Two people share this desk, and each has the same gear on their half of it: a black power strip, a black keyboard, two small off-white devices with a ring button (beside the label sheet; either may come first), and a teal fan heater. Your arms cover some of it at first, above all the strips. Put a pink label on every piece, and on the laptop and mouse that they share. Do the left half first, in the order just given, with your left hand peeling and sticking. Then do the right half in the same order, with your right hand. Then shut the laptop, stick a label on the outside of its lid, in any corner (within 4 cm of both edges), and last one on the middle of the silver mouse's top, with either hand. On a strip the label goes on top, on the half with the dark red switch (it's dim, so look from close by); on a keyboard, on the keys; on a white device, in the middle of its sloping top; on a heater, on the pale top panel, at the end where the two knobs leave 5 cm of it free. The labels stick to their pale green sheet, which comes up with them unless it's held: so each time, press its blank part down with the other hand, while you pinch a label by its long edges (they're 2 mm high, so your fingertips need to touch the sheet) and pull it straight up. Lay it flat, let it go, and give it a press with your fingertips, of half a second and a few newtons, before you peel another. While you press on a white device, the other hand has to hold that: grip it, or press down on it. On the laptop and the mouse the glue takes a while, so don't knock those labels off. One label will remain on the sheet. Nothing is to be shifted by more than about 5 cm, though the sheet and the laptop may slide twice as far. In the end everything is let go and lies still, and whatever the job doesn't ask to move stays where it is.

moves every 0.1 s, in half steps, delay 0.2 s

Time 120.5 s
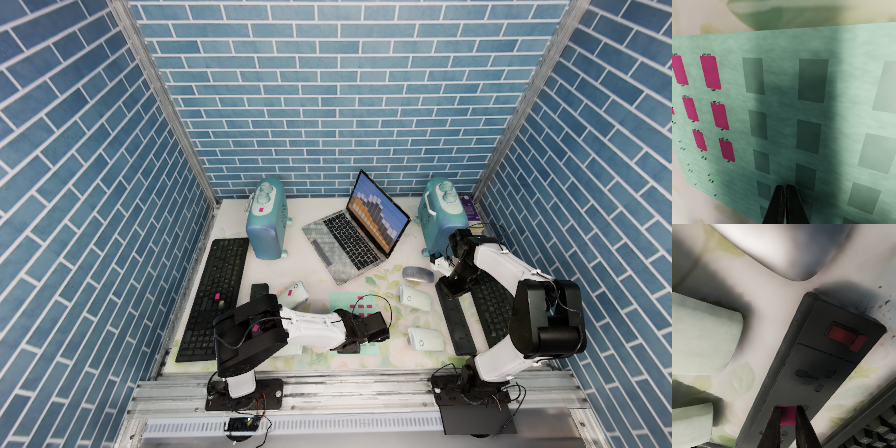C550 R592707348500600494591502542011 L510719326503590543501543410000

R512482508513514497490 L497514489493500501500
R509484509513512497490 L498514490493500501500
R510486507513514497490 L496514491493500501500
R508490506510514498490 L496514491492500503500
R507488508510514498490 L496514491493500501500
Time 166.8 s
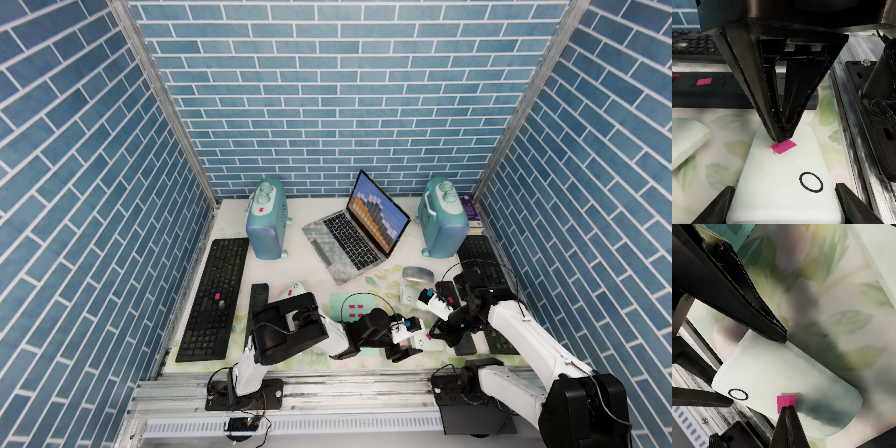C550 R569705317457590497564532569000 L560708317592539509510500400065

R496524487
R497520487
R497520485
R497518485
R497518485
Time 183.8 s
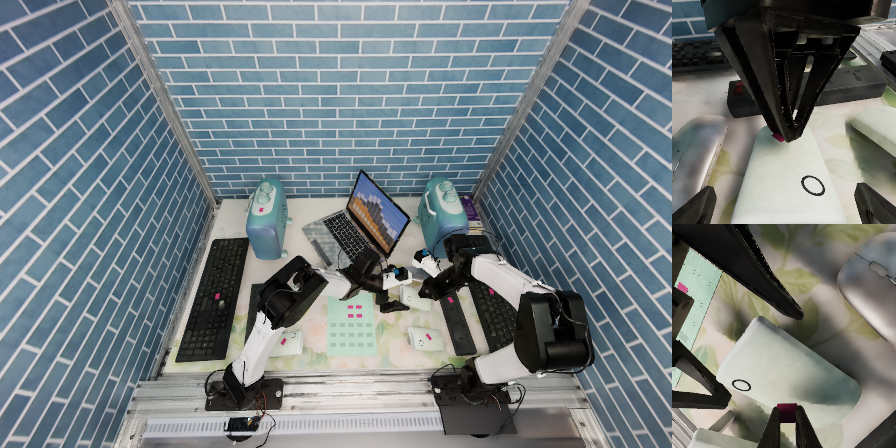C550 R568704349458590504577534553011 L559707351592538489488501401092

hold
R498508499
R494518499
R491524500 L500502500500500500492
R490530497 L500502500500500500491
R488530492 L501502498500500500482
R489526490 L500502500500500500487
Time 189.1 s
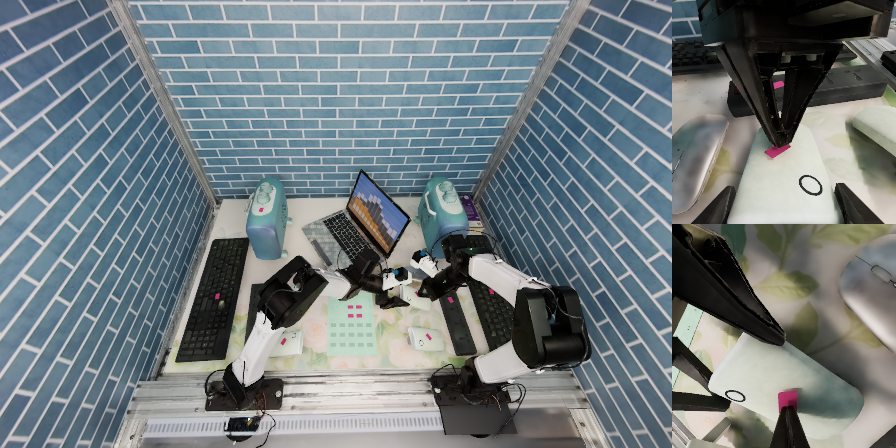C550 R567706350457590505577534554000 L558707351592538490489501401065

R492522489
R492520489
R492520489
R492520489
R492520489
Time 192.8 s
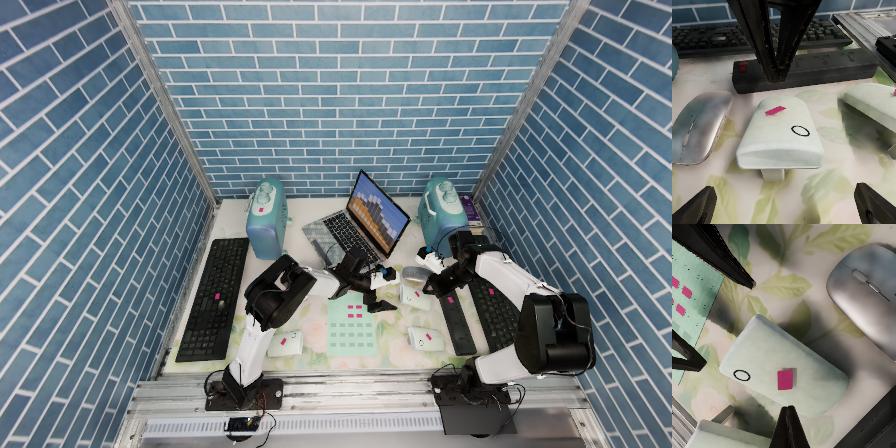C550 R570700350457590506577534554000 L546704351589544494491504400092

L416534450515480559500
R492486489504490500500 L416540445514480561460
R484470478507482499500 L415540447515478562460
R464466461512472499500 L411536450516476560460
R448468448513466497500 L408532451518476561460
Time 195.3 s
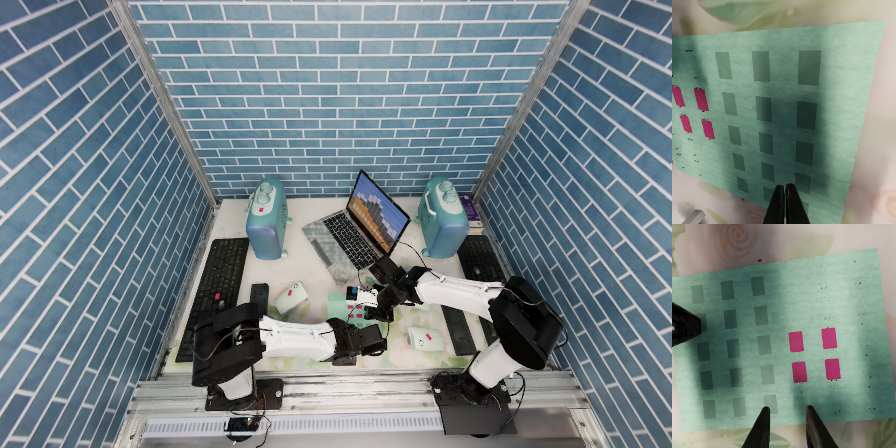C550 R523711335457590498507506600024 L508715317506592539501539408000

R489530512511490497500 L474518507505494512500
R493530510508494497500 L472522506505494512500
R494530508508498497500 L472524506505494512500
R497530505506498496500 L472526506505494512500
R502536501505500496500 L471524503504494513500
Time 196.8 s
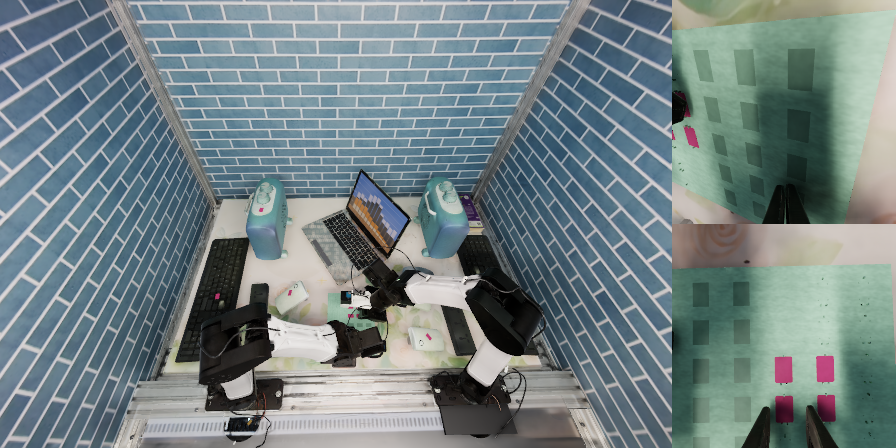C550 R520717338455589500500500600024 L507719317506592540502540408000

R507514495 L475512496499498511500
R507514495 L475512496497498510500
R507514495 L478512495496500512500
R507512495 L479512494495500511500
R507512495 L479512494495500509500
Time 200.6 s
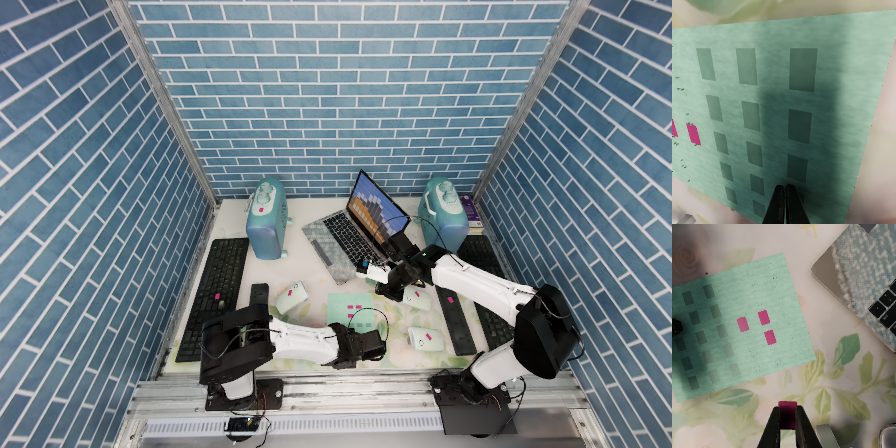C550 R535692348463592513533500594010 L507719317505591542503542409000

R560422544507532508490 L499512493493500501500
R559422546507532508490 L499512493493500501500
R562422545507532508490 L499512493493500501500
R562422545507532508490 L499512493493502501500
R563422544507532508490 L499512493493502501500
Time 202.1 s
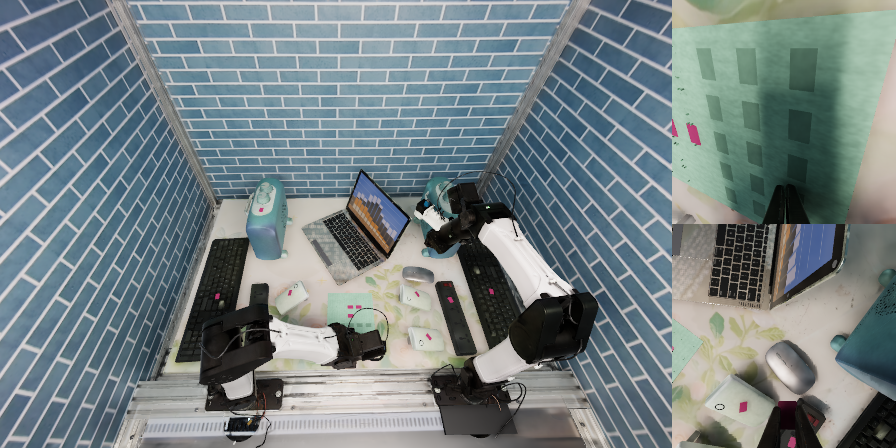C550 R571669376475590535580498560010 L507719317505591542503542409000

R566438538504534505490 L499512493493500501500
R565440540504534505490 L499512493493500501500
R564444542503534504490 L497514492493502501500
R560450549503534504490 L499512493493502501500
R558456553503534504490 L499512493493502501500
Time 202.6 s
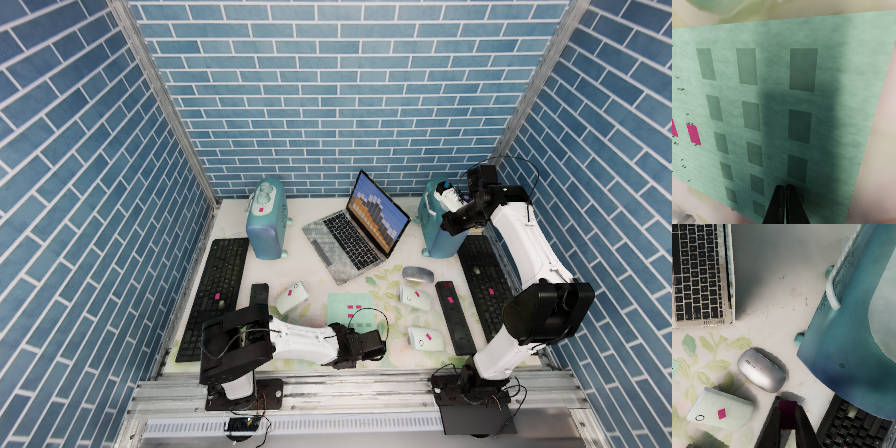C550 R583661386483590540590498544010 L507719317505591542503542409000

R549466554502532505490 L499512493493502501500
R540472550504530505490 L499512493493502501500
R531476541504526505490 L497512492493502501500
R522478532504524505490 L499512493493502501500
R518476530505520503490 L499512493493500501500
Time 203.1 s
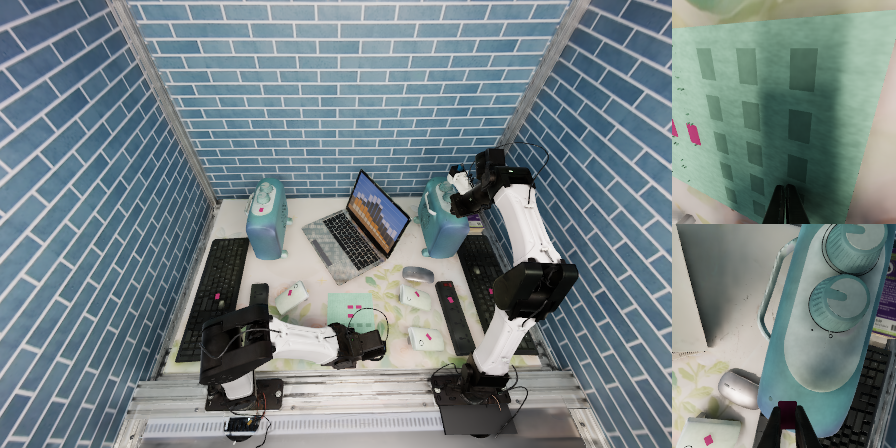C550 R593659399490590542597498526010 L507719317505591542503542409000

R516476526507518504490 L499512493493502501500
R514478521505516503490 L499512493493500501500
R511476514505514503490 L499512493493502501500
R509474514507512504490 L499512493493502501500
R509476514507512504490 L499512493493502501500
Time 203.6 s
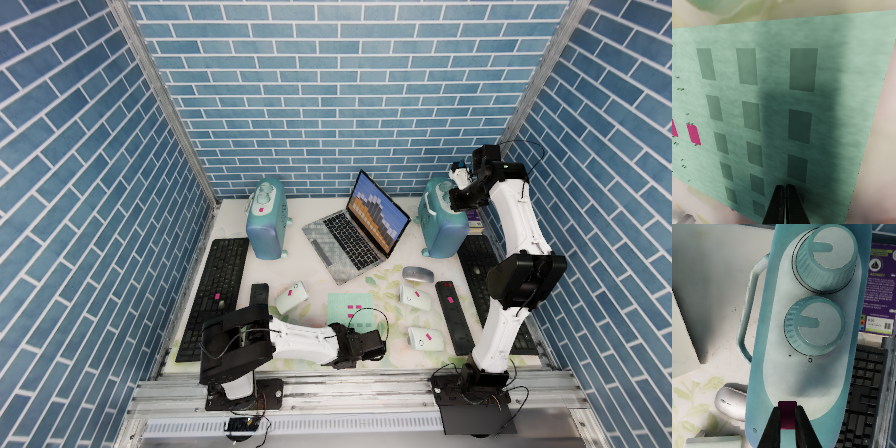C550 R594660404494591542598499518010 L507719317505591542503542409000

R508478515507510504490 L499512493493502501500
R506478519508510502490 L499512493493502501500
R507476513508508502490 L499512493493502501500
R505472507508506502490 L499512493493502501500
R504468505508506502490 L499512493493502501500
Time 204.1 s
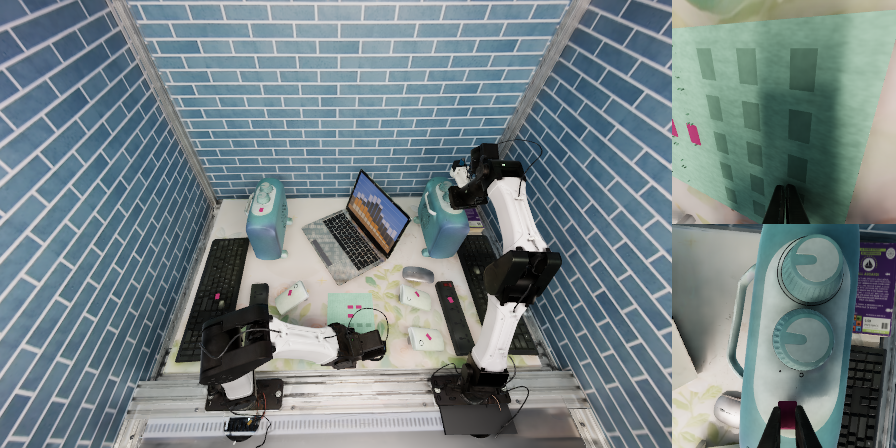C550 R595662407496591542599499513010 L507719317505591542503542409000

R503468504508504502490 L499512493493502501500
R504472502508504502490 L499512493493502501500
R502474501507502504490 L499512493493502501500
R502476501507502504490 L499512493493502501500
R502478501505502503490 L499512493493502501500
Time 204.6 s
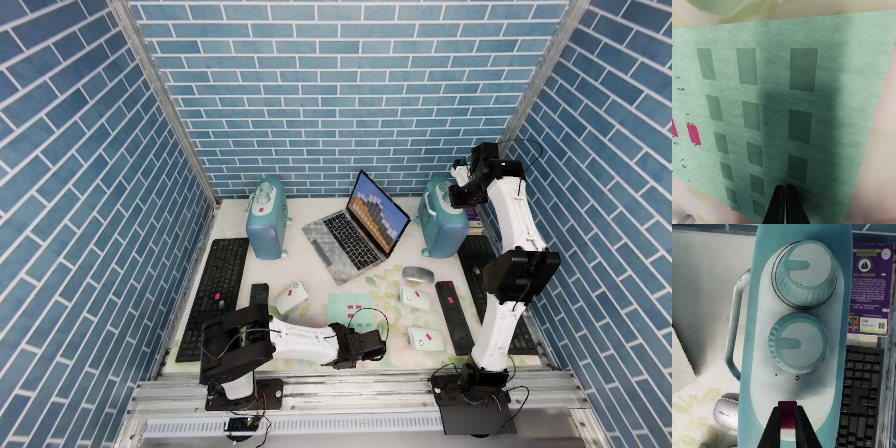C550 R596661408496590543599499511010 L507719317505591542503542409000

R500484500 L499512493493502501500
R499490497 L499512493493502501500
R497498496 L499512493493502501500
R497502496 L499512493493502501500
R497502496 L499512493493502501500
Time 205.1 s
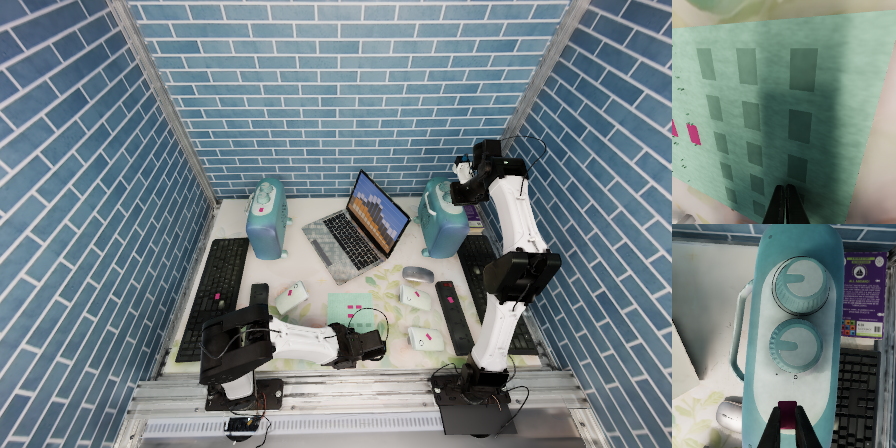C550 R596658408496589545599499510011 L507719317505591542503542409000

L499512493493502501500
L499512493493502501500
L499512493493500501500
L499512493493500501500
L497512492493502501500
R500496500 L499512493493502501500
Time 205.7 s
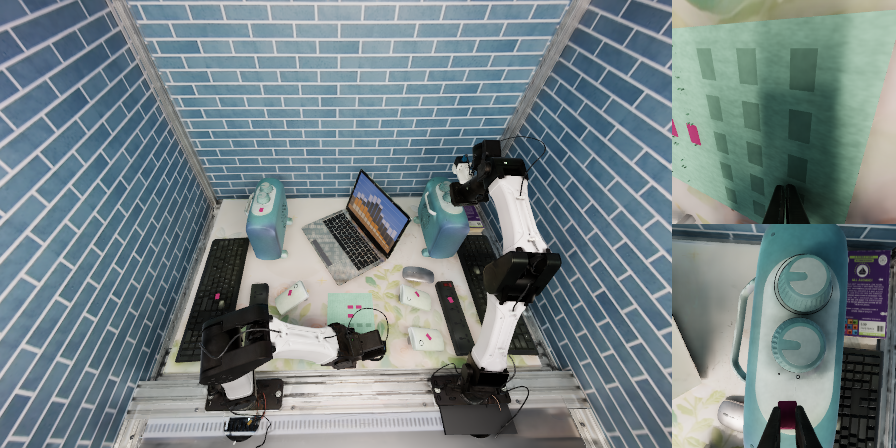C550 R595658408496589545599500511011 L507719317505591542503542409000

R500496500 L499512493493502501500
R500496500 L499512493493502501500
R506504505507500499490 L500512491493502501500
R510512512511502501490 L499512493493502501500
R507508513511502501490 L499512493493502501500
R508492520513502500490 L499512493493502501500
R507492522513500500490 L499512493493502501500
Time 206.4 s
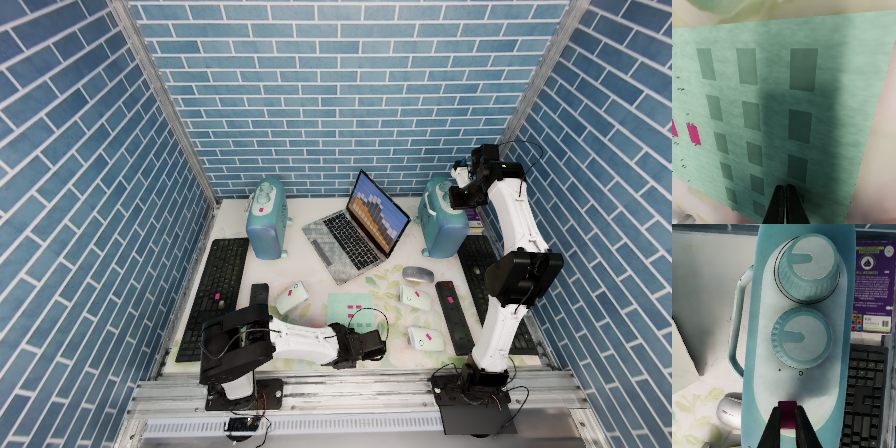C550 R596662407495590543599500511011 L507719317505591542503542409000

R503502515509500500490 L499512493493502501500
R505510512507500499490 L499512493493502501500
R505512512507500499490 L499512493493502501500
R503510511507500499490 L499512493493502501500
R505516512 L499512493493502501500
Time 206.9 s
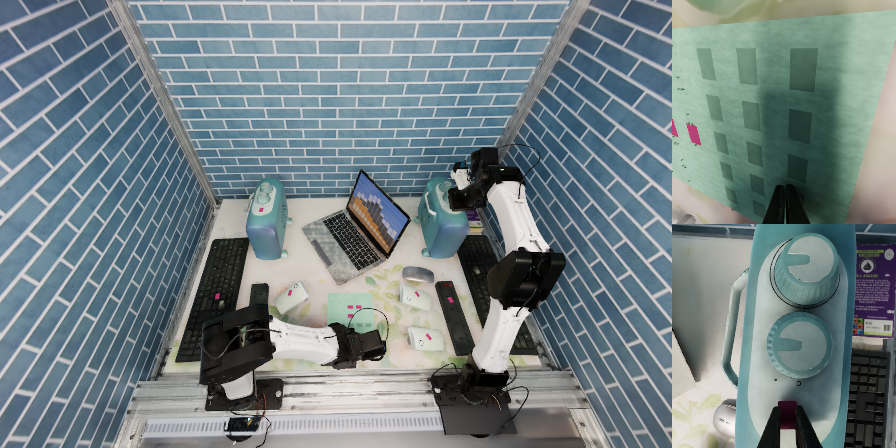C550 R596664408495589546599500510011 L507719317505591542503542409000

R505516512 L499512493493502501500
R505516512 L499512493493502501500
R505514512 L499514493493502501500
R505512512 L499512493493502501500
R505510512 L499512493493502501500
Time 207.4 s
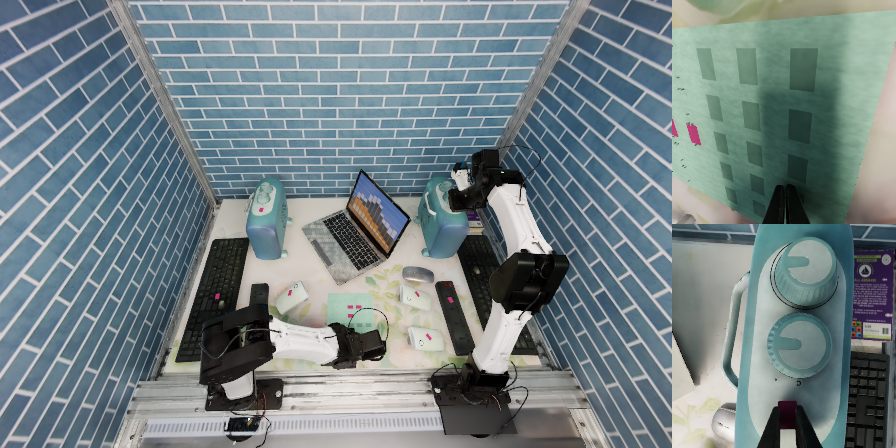C550 R596664408495588548599500510011 L507719317505591542503542409000

R503508511 L499512493493502501500
R503508511501500498514 L499512493493502501500
R505508512501500498510 L497512492493502501500
R505508512501500498508 L499512493493502501500
R504508509 L499512493493502501500
R504508509 L499512493493502501500
R504508509 L499512493493502501500
R504510506 L499512493493502501500
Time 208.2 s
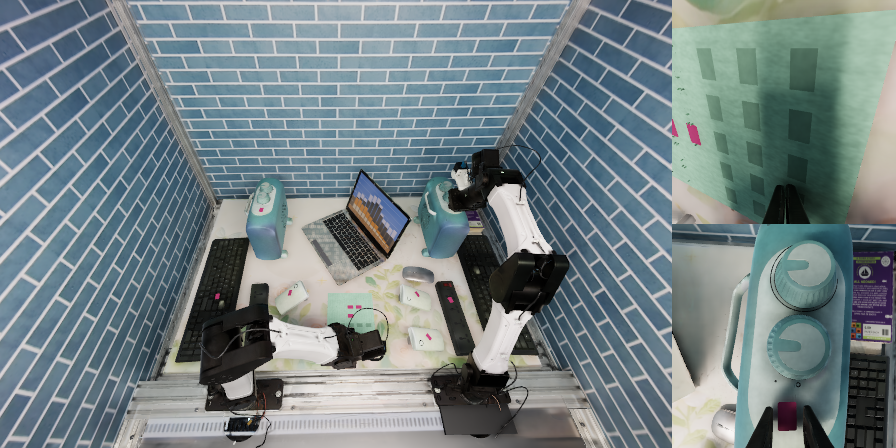C550 R596663408495587549599500510021 L507719317505591542503542409000

R504492506 L499514493493502501500
R503472504 L499512493493502501500
R502472501 L497512492493502501500
R502480492 L499512493493502501500
R500492487 L499512493493502501500
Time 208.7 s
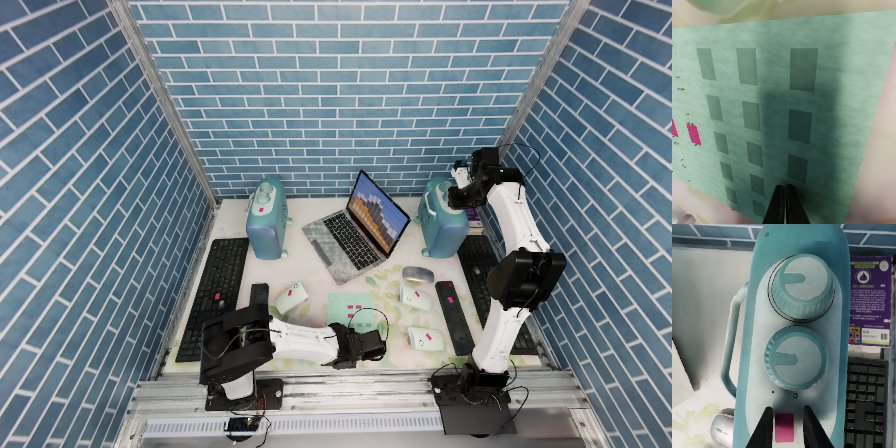C550 R596661411495586550599500510021 L507719317505591542503542409000

R502498487 L499512493493502501500
R501496489 L499512493493502501500
R502494492 L499512493493502501500
R501494494 L499514493493502501500
R502494496 L499512493493502501500
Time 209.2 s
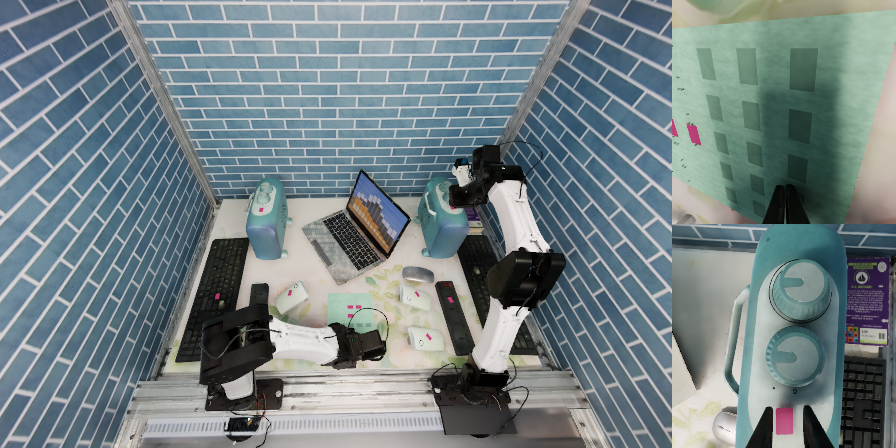C550 R596661410495587549599500510021 L507719317505591542503542409000

R501496498 L497512492493502501500
L499512493493502501500
L499512493493502501500
L499514493493502501500
L499512493493502501500
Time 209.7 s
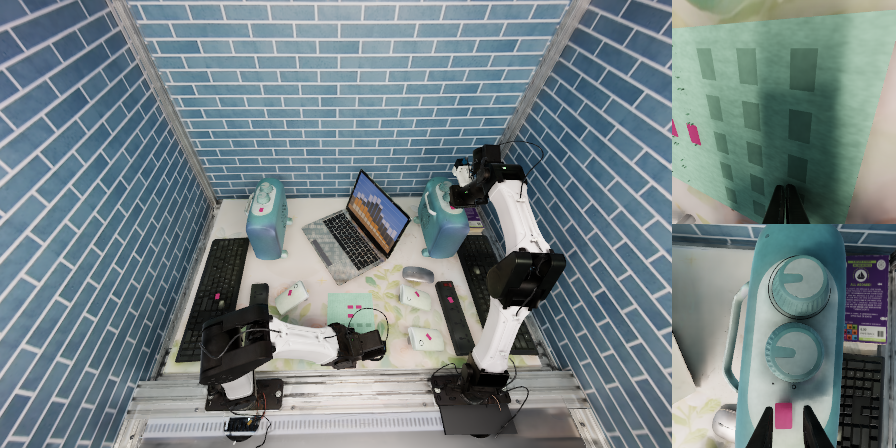C550 R596661409496588548599499510021 L507719317505591542503542409000

R500496500 L499512493493502501500
L497512492493502501500
L499512493493502501500
L499512493493502501500
L499514493493502501500
R496500498500500500479 L497514492493502501500
R493504496500500500479 L499512493493502501500
R493510496500500500493 L499512493493502501500
R493514496 L499512493493502501500
R496518495 L499512493493502501500
R496512495 L499512493493502501500
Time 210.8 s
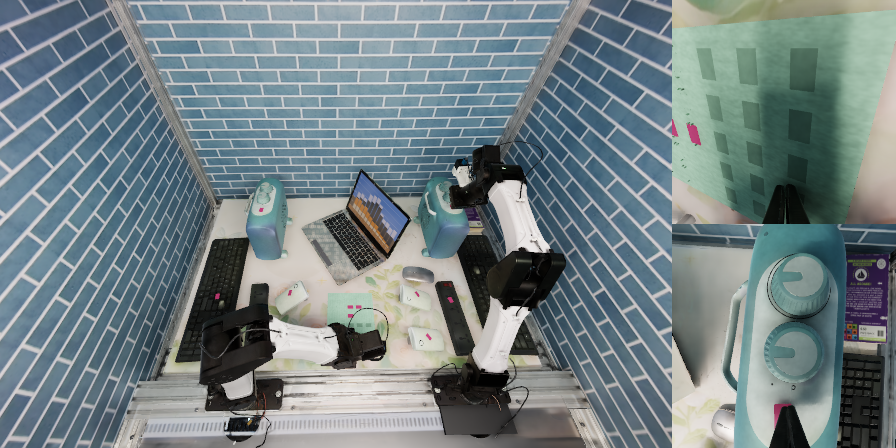C550 R596663409496588547599499510000 L507719317505591542503542409000

R496518494 L499512493493502501500
R497526492 L499512493493502501500
R497536489 L499512493493502501500
R496546487 L499512493493502501500
R494554486493500501500 L499512493493502501500
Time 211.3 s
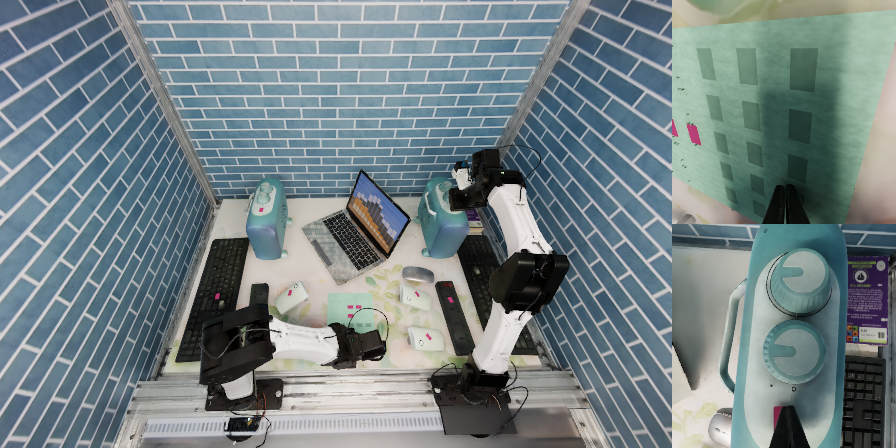C550 R596663409496586551599499510000 L507719317505591542503542409000

R495564484490500502500 L499512493493502501500
R495564484486500502500 L499512493493502501500
R495564484483500502500 L499512493493502501500
R493564483480500503500 L499512493493502501500
R493564483480500503500 L499512493493502501500
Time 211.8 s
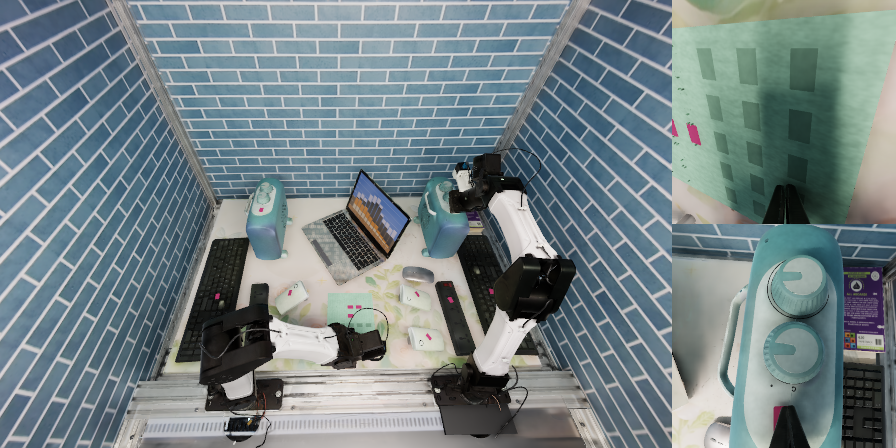C550 R596663409496583556599497510000 L507719317505591542503542409000

R493564483480500503500 L497512492493502501500
R492564485480500503500 L499512493493502501500
R495544488480500503500 L499514493493502501500
R495526493479500502500 L499512493493502501500
R494510495479500502500 L499512493493502501500
R495496497483500502500 L500512491493502501500
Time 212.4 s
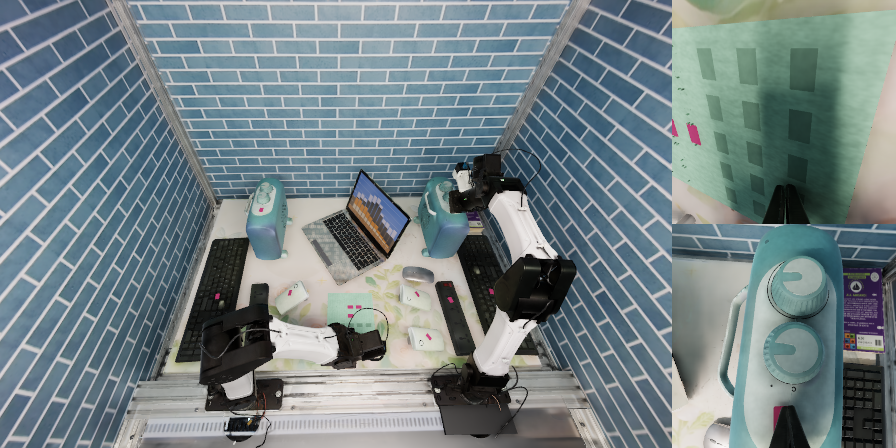C550 R596663409496583555599498510000 L507719317505591542503542409000

R496488498488502501500 L497514492493502501500
R496482498493502501500 L499512493493502501500
R497470496 L500512491493502501500
R496462494 L499512493493502501500
R497460480 L499512493493502501500
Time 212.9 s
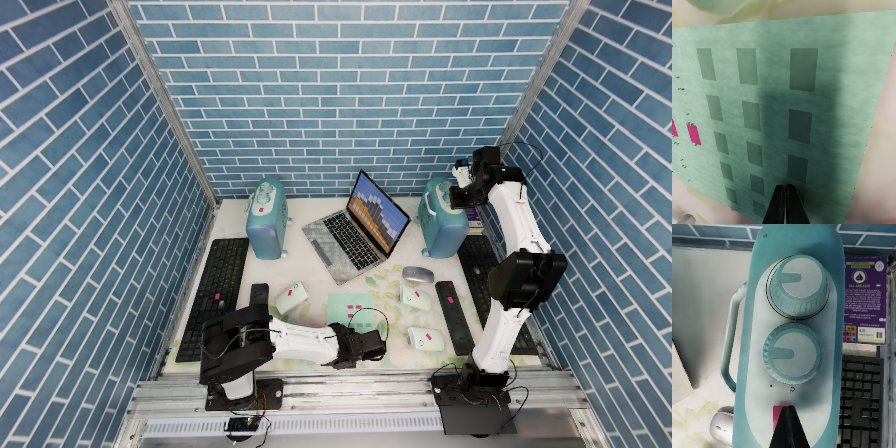C550 R597661409496587549599499510000 L507719317505591542503542409000

R496464464 L499512493493502501500
R496480469 L499514493493502501500
R497478476 L499512493493502501500
R497474485 L500512491493502501500
R497472487506500501500 L497512492493502501500
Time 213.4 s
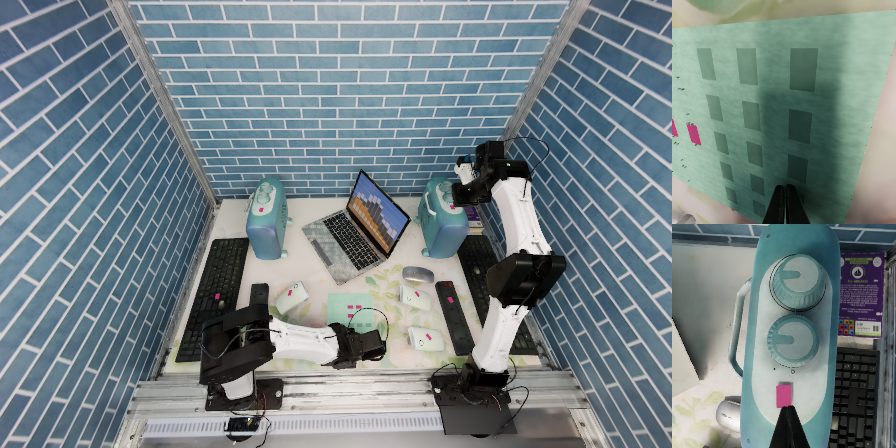C550 R596658407496589546599499510000 L507719317505591542503542409000

R497472489506500501500 L499512493493502501500
R496472491506500501500 L497512492493502501500
R496476494506500501500 L499512493493502501500
R497484496 L499512493493502501500
R498494499 L499512493493502501500
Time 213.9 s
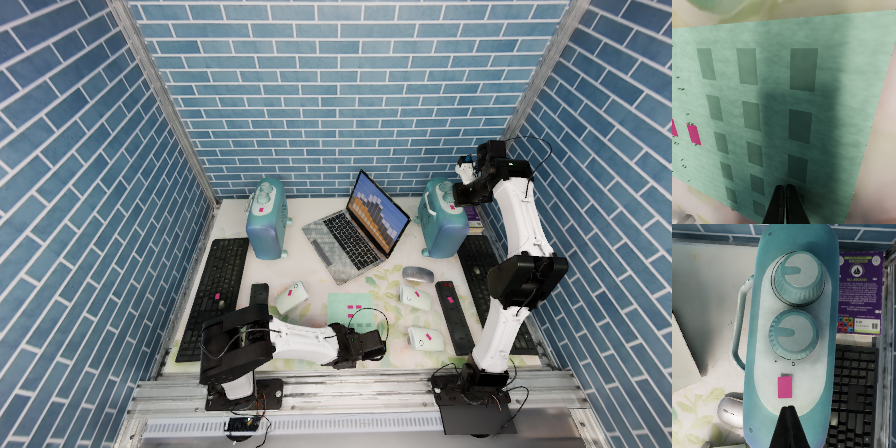C550 R596656405496588547599499510000 L507719317505591542503542409000

L499512493493502501500
R498504504 L499512493493502501500
R498504504 L499512493493502501500
R498504504 L497514492493502501500
R498504504 L499512493493502501500
R498504504 L499512493493502501500
R498504504 L499512493493502501500
R498504504 L500512491493502501500
R498504504 L500512491493502501500
R486504506501494498500 L499512493493502501500
R473504509500488496500 L497512492493502501500
R452504516500478491500 L499512493493502501500
R440502521502468487500 L497512492493502501500
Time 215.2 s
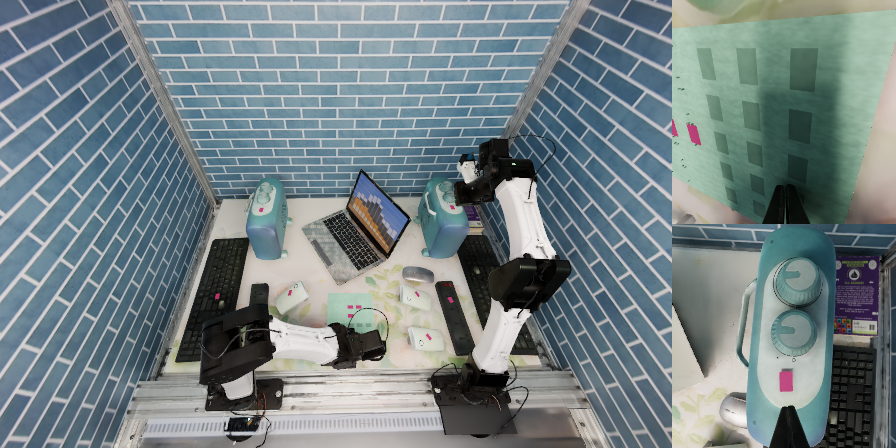C550 R596654405496587548599499510000 L507719317505591542503542409000

R431504525501462485500 L499512493493502501500
R430510522500460482500 L499514493493502501500
R431516521498460481500 L500512491493502501500
R432522519497458480500 L499512493493502501500
R439534518498458479500 L497514492493502501500
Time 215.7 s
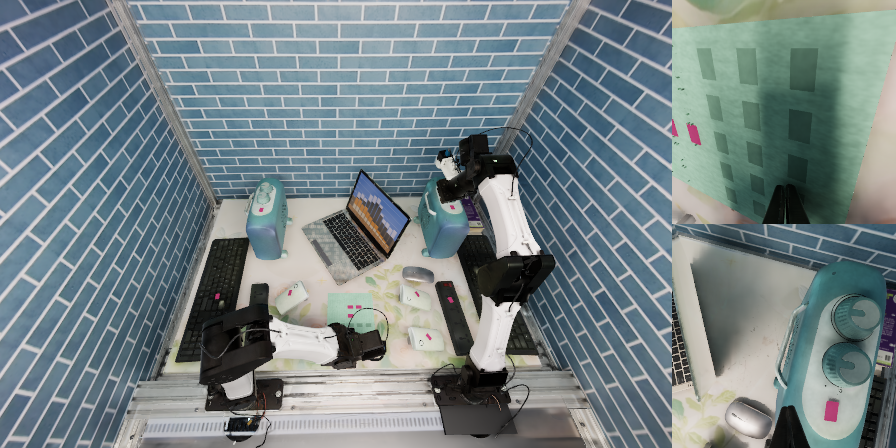C550 R582653409490586550595494530000 L507719317505591542503542409000

R444546516498458479500 L499512493493502501500
R453564512498458477500 L499512493493502501500
R460574517500458478500 L499512493493502501500
R472582519502458479500 L500512491493502501500
R480562521509456482500 L500512491493502501500
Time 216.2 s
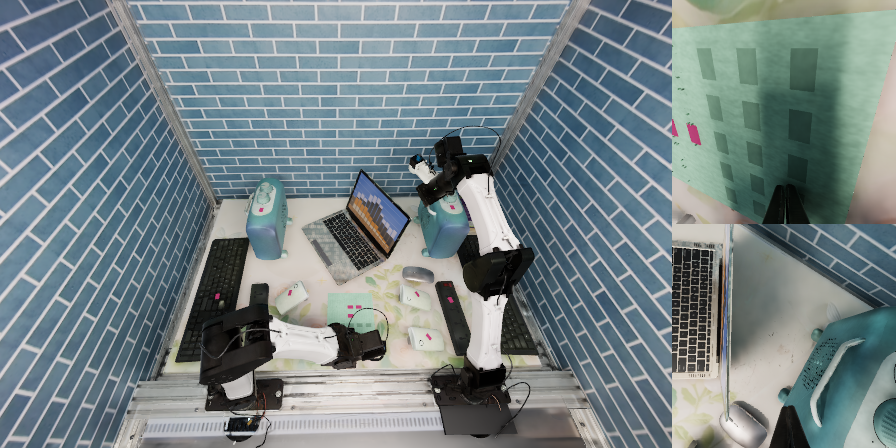C550 R568663411486589543581486556000 L507719317505591542503542409000

R487548520513460484500 L497512492493502501500
R489534517515462488500 L497514492493502501500
R490518515516466490500 L499512493493502501500
R492504512517470493500 L499512493493502501500
R482486504515480497500 L497512492493502501500
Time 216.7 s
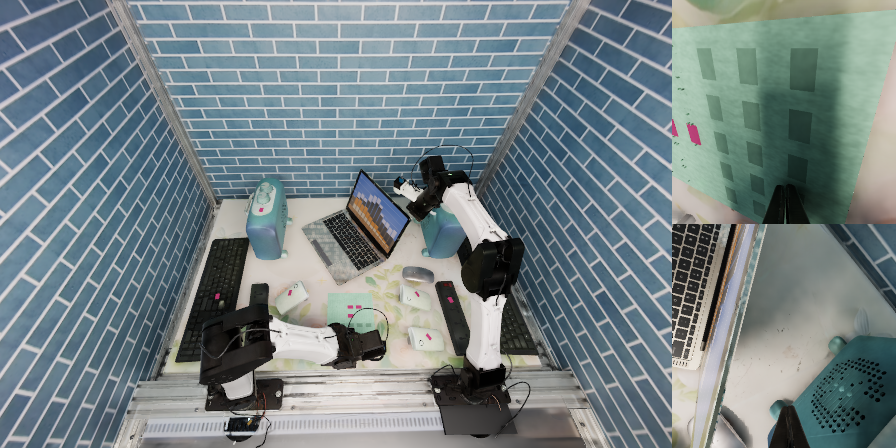C550 R566679413486591538567481572000 L507719317505591542503542409000

R474480493513486497500 L500514491493502501500
R464474486511492501500 L497512492493502501500
R460474482509494500500 L499512493493502501500
R458474476506496501500 L499512493493502501500
R452476471 L499512493493502501500
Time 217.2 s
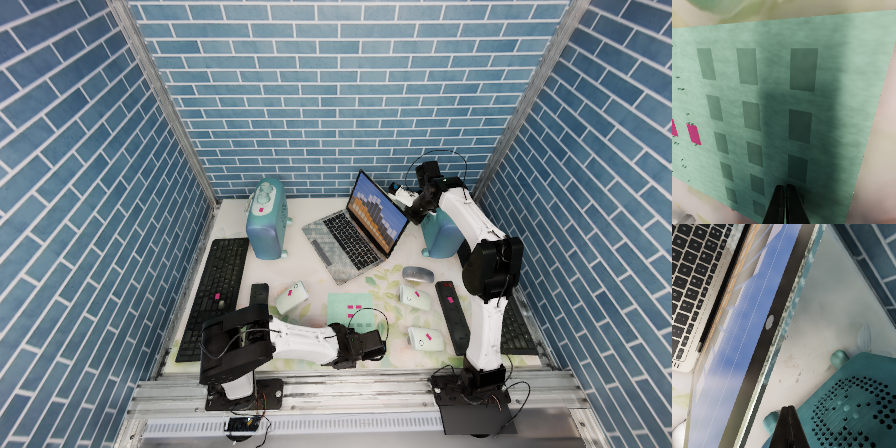C550 R563681413484590541560476577000 L507719317505591542503542409000

R442474464 L498514490493502501500
R433472459 L499512493493502501500
R428472452498496504500 L499512493493502501500
R425474446495496504500 L500512491493502501500
R426480442493496505500 L500514491493502501500
